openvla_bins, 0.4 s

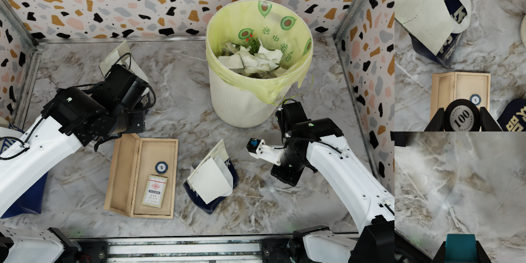R 233 112 777, 3 43 90, 51 -78 36, 29. L -164 -33 697, 2 -6 100, 100 -4 -2, 38. Camera 843, -1 -42 -91

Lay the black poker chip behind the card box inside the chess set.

128 128 128 128 128 128 52 137 152 155 125 114 118 93
